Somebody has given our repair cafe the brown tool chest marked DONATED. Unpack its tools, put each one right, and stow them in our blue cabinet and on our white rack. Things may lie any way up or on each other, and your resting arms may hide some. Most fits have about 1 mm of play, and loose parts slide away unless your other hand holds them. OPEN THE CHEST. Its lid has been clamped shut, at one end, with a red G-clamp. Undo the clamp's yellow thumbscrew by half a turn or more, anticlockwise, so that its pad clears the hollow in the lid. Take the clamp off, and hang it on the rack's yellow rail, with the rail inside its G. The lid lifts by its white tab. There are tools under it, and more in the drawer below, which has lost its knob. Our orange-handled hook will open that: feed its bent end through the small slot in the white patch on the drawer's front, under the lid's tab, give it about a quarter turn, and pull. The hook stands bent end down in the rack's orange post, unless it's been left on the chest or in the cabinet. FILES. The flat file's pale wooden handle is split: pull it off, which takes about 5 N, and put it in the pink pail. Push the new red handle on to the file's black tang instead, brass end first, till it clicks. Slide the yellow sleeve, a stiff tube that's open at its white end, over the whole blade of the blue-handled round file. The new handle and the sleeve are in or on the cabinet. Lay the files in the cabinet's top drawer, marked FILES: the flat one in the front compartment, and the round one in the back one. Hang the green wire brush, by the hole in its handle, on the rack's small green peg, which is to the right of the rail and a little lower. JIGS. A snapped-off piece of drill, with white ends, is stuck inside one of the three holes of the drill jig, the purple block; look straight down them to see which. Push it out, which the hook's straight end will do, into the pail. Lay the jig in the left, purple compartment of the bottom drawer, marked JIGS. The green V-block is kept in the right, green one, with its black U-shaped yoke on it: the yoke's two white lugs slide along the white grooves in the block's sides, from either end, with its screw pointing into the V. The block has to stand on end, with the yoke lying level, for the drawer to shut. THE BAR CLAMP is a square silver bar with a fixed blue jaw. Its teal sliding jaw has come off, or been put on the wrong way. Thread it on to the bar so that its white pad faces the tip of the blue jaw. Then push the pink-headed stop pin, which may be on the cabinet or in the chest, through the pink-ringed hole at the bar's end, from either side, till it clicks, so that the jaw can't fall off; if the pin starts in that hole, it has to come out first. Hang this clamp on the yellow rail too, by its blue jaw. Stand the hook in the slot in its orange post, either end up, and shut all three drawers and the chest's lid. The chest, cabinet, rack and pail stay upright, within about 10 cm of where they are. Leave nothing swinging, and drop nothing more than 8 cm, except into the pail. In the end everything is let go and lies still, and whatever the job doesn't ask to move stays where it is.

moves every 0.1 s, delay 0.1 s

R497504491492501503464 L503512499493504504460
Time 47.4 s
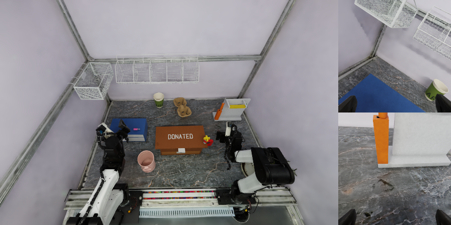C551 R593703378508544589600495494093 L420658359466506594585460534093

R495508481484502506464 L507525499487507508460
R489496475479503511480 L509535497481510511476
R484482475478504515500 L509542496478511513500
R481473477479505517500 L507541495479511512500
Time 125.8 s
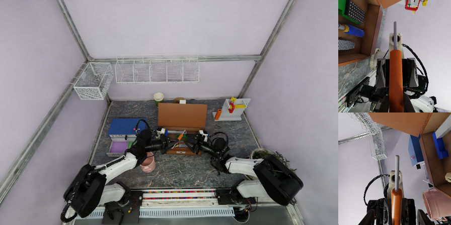C551 R518673346412498547485596475049 L508670339595517526512403520015

R487496510
R490492510503502502500
R491491510503502503500
R493494509503503502500
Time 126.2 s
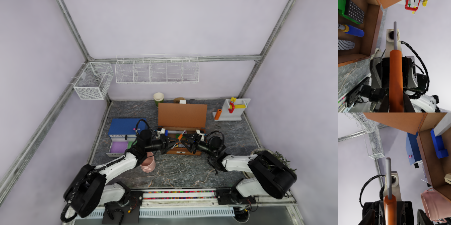C551 R514674347411499545486596474049 L508670339595517526512403520015

R493495509502502502500
R492495509502502502500
R492494509502502502500
R494494508502502502500
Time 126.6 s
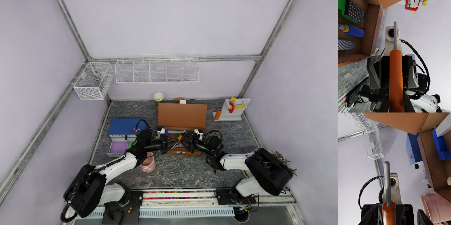C551 R512674348411499545486596474049 L508670339595517526512403520015

R497494506502502502500
R499494506502502502500
R499495506502502502500
R499495506502502502500
R499495506502502502500
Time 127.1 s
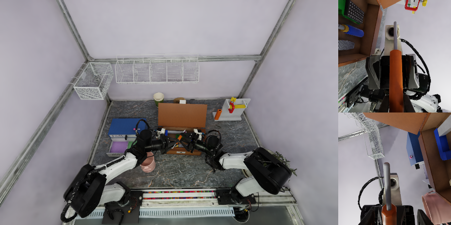C551 R511674349411499545486596474049 L508670339595517526512403520015

R499495505
R500496503
R500498502
hold
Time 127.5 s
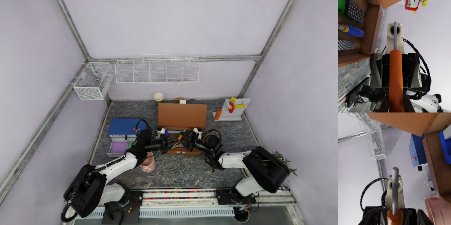C551 R511673350411497546484596477049 L508670339595517526512403520015

hold
hold
R500500500499500500460
R500500499499500500460
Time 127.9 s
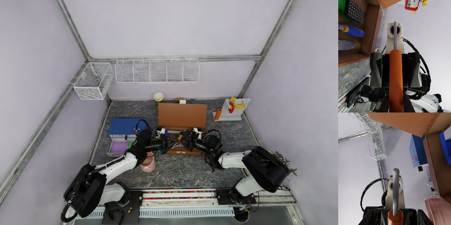C551 R511673350411496546484596477040 L508670339595517526512403520015

R500500500499500500470
R500500499499500500487
R500500499499500500487
R500500499499500500487
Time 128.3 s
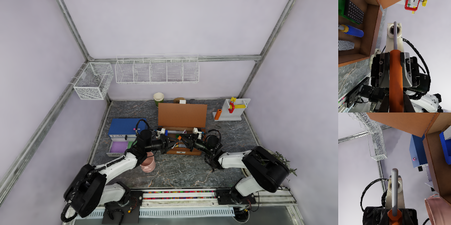C551 R511673350411496546484596476014 L508670339595517526512403519015

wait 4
L499500500500500500516
L499500500500500500516
L500500500500500500514
hold
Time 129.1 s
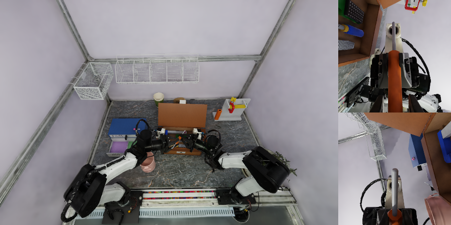C551 R511673350411498546484595474014 L508670339595517526512403520029

R501498501
R501498501
R501498501 L500501499
R501498501 L500501498499501500500
R501498501 L493501496
L488500494
L486500493499502501500
L487502489499503501500
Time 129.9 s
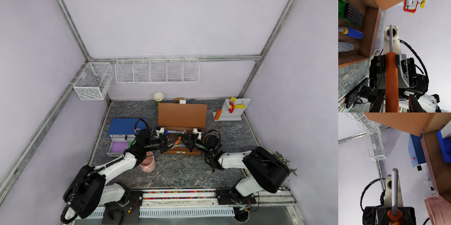C551 R511673350411497546484595475015 L507669340595516528511402519030

L488506489498503502500
L489507489497502502500
L491508489497502501500
L491509489497502501500
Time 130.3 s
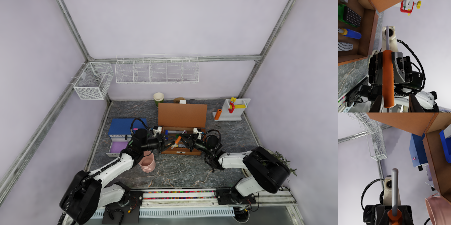C551 R511673350411497546484596476015 L504667339595516528511402517030

L490510491496502501500
L490509492497501501500
L493508492497502501500
L496510490496502502500
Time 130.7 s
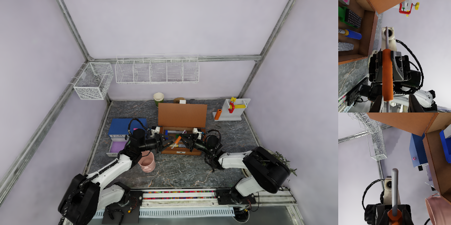C551 R511673350411497546484596476015 L501666339595515529510402516030

L498511491496503502500
L498510491496502502500
L498509492497502501500
L498509492497502501500
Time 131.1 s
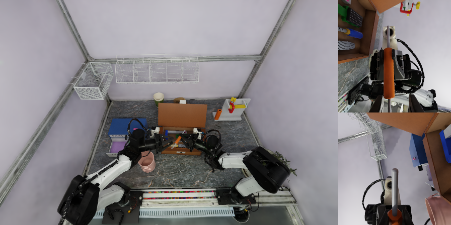C551 R511673350411497546484596476015 L501666339595516528511402517030

L499508494497502501500
L499506496
L499503498
L499502499
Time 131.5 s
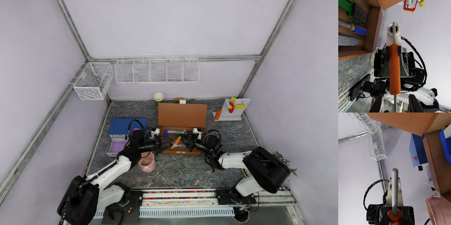C551 R511673350411497546484596476015 L500668337595517526512403519030

hold
hold
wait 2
R510508492505501494490 L495506501498494502500
R520514484511503489490 L490512501495488505500
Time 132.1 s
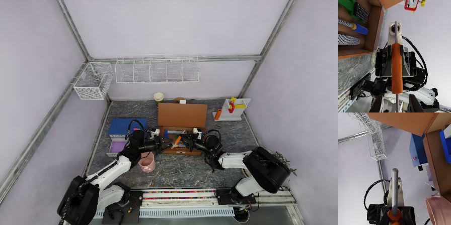C551 R511673350411497546484596476015 L500669337595517526512403520030

R525520477515503483490 L485516500493483507500
R525521475517502479490 L482518500492480508500
R520519479518501478490 L483519498492479509500
R518521481518501477490 L483521497492478510500
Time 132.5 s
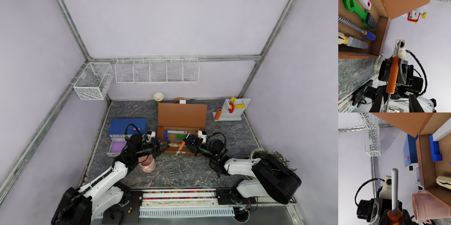C551 R517675343411501546497600491015 L496671335590523538514404523030

R515524483517501476490 L487520497493478511500
R513525484517500476490 L489519497494478511500
R512523485516500477490 L496517495495480510500
R509523484516498477490 L500515493497482509500
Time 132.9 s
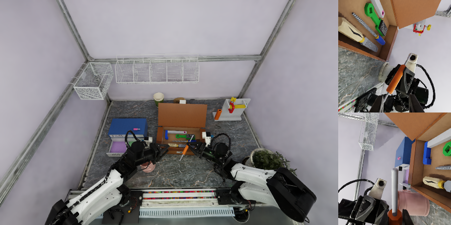C551 R521677338412507548515598512015 L495674330582531549519406527030

R508523484516497477490 L505512493498486508500
R508523485516497477490 L508510495499489506500
R507524485516496476490 L507508499499491504500
R507524485516496476490 L508505500500493503500
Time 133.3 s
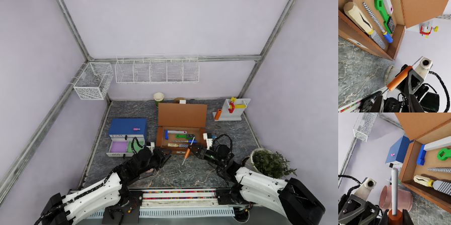C551 R523678335413514547531590531015 L499676324577536553524407528030

R506524485517495476490 L508502502500493502500
R506524486517495477490 L509499501501494501500
R506523487517494477490 L509495502502495499500
R506523487517493476490 L509492503502495498500
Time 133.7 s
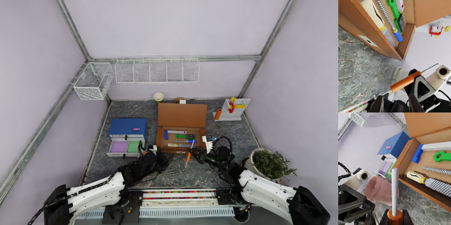C551 R524681331413521545544575550015 L501681322573543553531410530030

R506522487518493476490 L507489504502496497500
R505520487518492477490 L505489504501496497500
R503517488518491478490 L504488505501496496500
R503515489518491479490 L504487505502497496500
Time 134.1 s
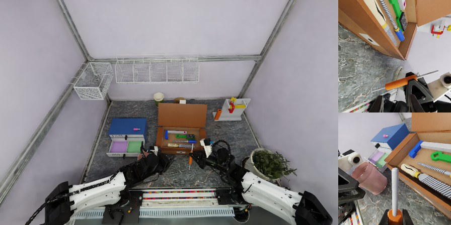C551 R525684328414528543551557564015 L502682321573543553532410530030

R502512490519490479490 L504487505502497496500
R501507491520490481490 L504488505502497496500
R500505492520490482490 L504488505501497497500
R500505491519489482490 L503489505501497497500
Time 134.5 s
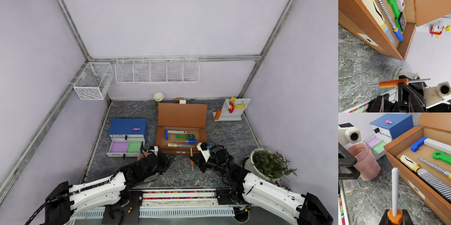C551 R526688324417538540552531580015 L503681321573542554531410530030

R500505491519489482490 L503492504501498498500
R500504492519489483490 L501496502
R498503492517489486490
R497502492514490488490
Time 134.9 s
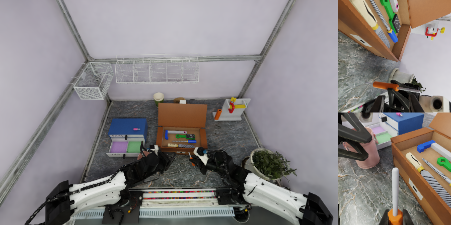C551 R526690322418543538545507589015 L503679322572540556528409529030

R498500495509494492490
R499499497505496495490
R500500499502499497490
hold
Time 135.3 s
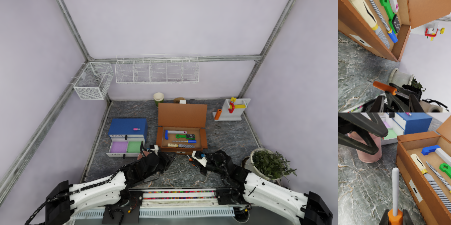C551 R525690320419545536539496592015 L503679322572540556528409529030

hold
hold
R500502497506496494490
R500505495511492489490
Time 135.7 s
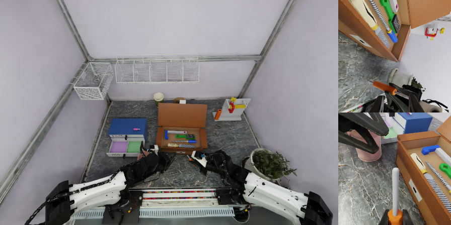C551 R525690320419546536538494592015 L503679322572540556528408529030

R500508494516489486490
R499509493518487484490
R499509493519486484490
R498508493520485484490
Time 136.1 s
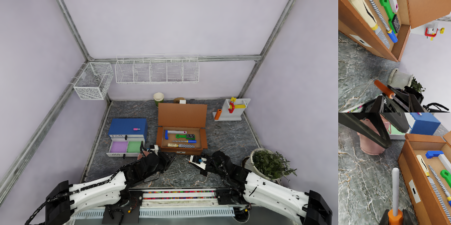C551 R525691319421550535526476594015 L503679322572540556528408529030

R497508494520484484490
R497509493520484484490
R496509493520483484490
R496509493520483485490
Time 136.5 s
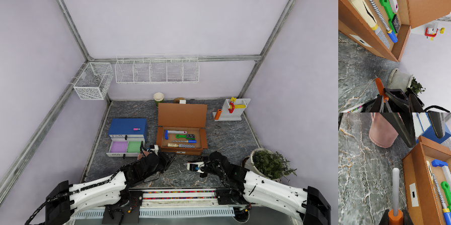C551 R524693316423555532506456589014 L503679322572540556528408529030

R496509493519482485490
R495509493519482486490
R494509493519482486490
R493509493518482487490
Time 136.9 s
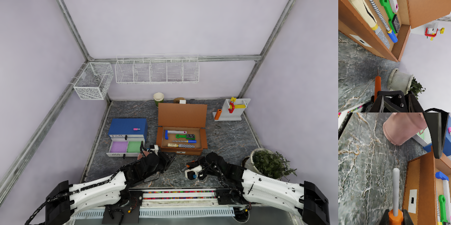C551 R522695315427561530483440578015 L503679322572540556528409529030

R493509494518482487490
R492508495518482488490
R491509494518482489490
R490510494517482489490
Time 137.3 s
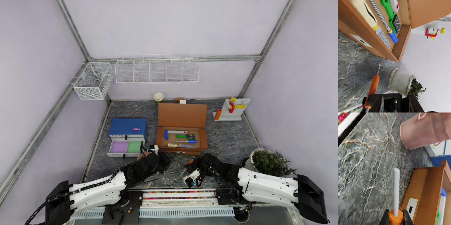C551 R519698313430566527461432562015 L503679322572540556528409529030

R487510495517482490490
R484508496517482492490
R481509496517482494490
R478511496516482494490
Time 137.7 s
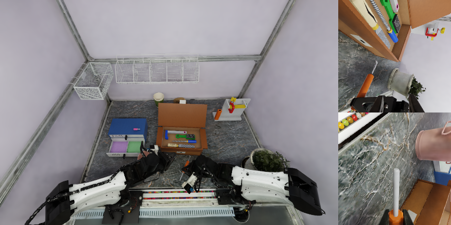C551 R516702310433570524442430542015 L503679322572540556528409529030

R476514497512484496490
R476513498509487497490
R479511499507491499490
R486507502504493501490
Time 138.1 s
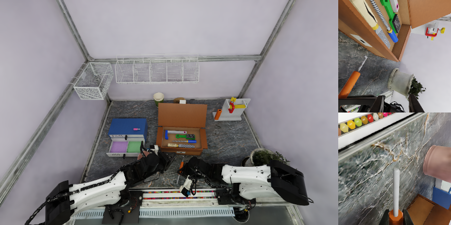C551 R510708309435573521431432525015 L503679322572540556528409529030

R492505507503496502490
R497505509501497501490
R498505507
R499505505
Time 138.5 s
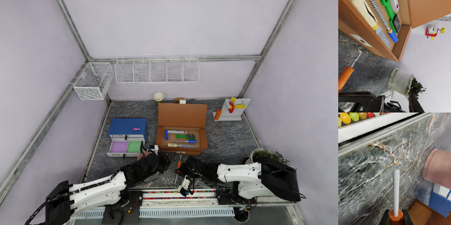C551 R507710311435573522430431519015 L503679322572540556528409529030

R500504504498499501490
R502505505
R503505506
R502505503
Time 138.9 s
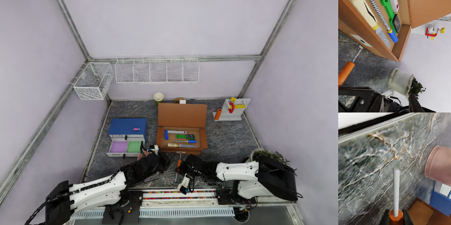C551 R508711314435573522430431519015 L503679322572540556528409529030

R501504499
R500504497
R501504497
R501504497
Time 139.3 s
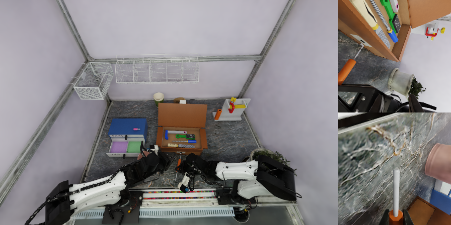C551 R508711315435572522430431519015 L503679322572540556528409529030

R501504497
R501504497
R502504498
R502503498
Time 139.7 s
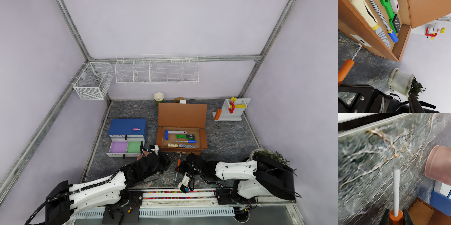C551 R507711314434572521430431519015 L503679322572540556528409529030

R503503499
R503503499
R503503499
R503503499
R502502499
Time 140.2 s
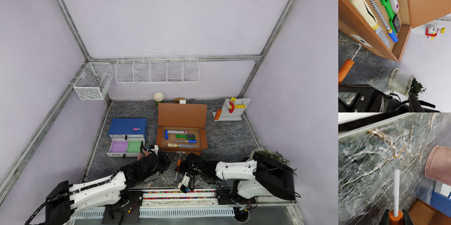C551 R507712314434572520430431520015 L503679322572540556528409529030

R501502499
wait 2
R500500501
R501500502
R501499503
R501499504
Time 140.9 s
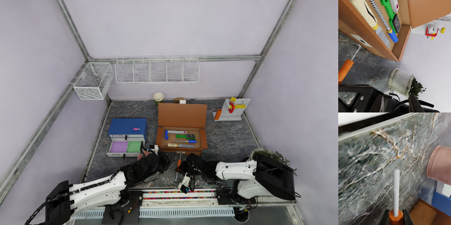C551 R508712314434573520430431520015 L503679322572540556528409529030

R501499505
R500499505
R499499503
R498498502
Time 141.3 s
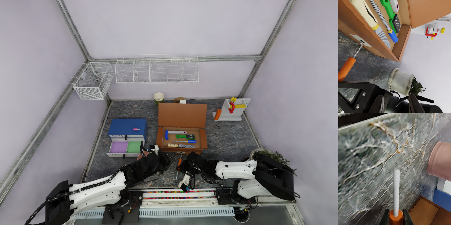C551 R509712316434573521431431522015 L503679322572540556528409529030

R498497501
R498497501
R498497501
R498497501
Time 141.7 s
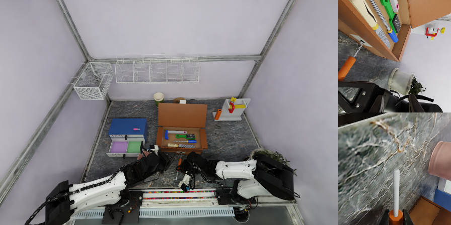C551 R509713316434573520430431522015 L503679322572540556528409529030

R498497501
R498497501
R498498501
R498498501
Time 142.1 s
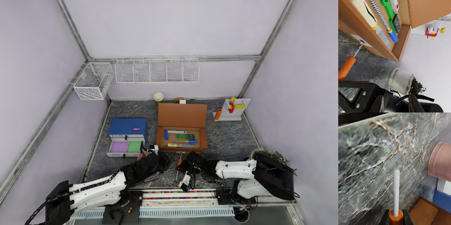C551 R509712316434573520430431520015 L503679322572540556528409529030

hold
hold
hold
hold
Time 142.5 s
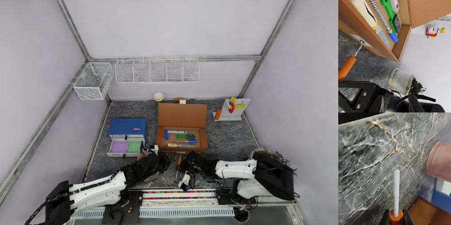C551 R508712316434572520430431520015 L503679322572540556528409529030

hold
R501501501
R501500502
R501500503
R501500503
R500500503
R501500503
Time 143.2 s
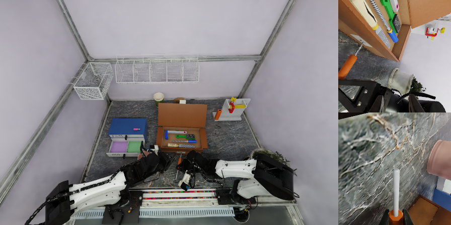C551 R509712317434573520430431521015 L503679322572540556528409529030

R500500503
hold
hold
hold
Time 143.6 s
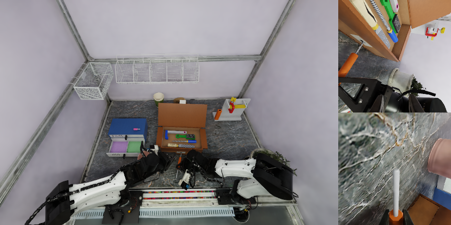C551 R509712318434573520430431521015 L503679322572540556528409529030

hold
L486507497497498504500
L473513495494497509500
L461519493491495513500
L468521494492496512500
